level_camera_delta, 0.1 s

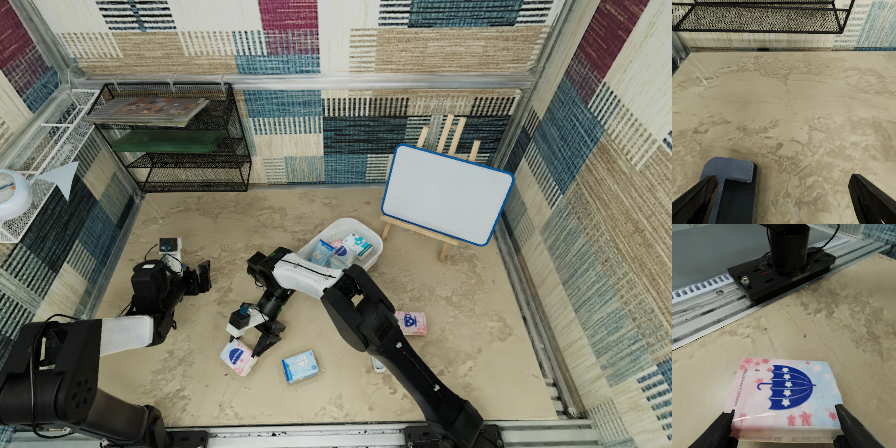R -216 837 299, -53 45 -72, -81 0 59, 63. L -382 795 498, -2 45 89, 100 1 1, 93. Camera 886, 0 78 62, 100 1 0

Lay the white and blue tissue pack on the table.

R488516492486502511459 L500500500
